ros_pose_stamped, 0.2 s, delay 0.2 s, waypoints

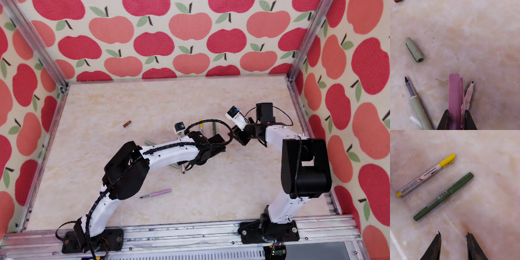R 382 -221 66, 46 53 -72, 75 -67 -2, 30. L 317 -1 54, 55 38 -74, 43 -89 -14, 16. Camera -137 -44 913, 53 -2 -84, -5 -100 -1
right_pose: {position: {x: 0.3825, y: -0.2211, z: 0.0659}, orientation: {x: -0.847, y: -0.375, z: -0.341, w: 0.160}}
right_gripper: {position: 0.0297}
left_pose: {position: {x: 0.3168, y: -0.0009, z: 0.0540}, orientation: {x: -0.916, y: -0.182, z: -0.328, w: 0.144}}
left_gripper: {position: 0.0157}

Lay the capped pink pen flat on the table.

right_pose: {position: {x: 0.2976, y: -0.1167, z: 0.0759}, orientation: {x: -0.769, y: -0.515, z: -0.311, w: 0.214}}
right_gripper: {position: 0.0280}
left_pose: {position: {x: 0.3203, y: 0.0690, z: 0.0940}, orientation: {x: -0.907, y: 0.148, z: -0.374, w: 0.128}}
left_gripper: {position: 0.0000}
